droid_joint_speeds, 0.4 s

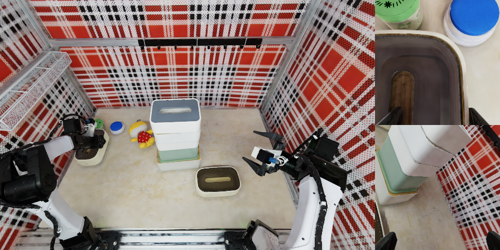R joints -35 60 61 -65 -72 -107, 247 -284 316, 67 69 -27, 64 -36 68, 95. L joints 19 107 66 -15 10 15, 442 419 65, 57 1 -82, 1 -100 -1, 63. Camera -53 -65 795, 64 0 -77, -1 -100 -1

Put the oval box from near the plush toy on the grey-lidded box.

[0.00, 0.00, 0.00, 0.00, 0.00, 0.00, 0.00, 0.00, 0.00, 0.01, -0.01, 0.00, 0.00, 0.34]
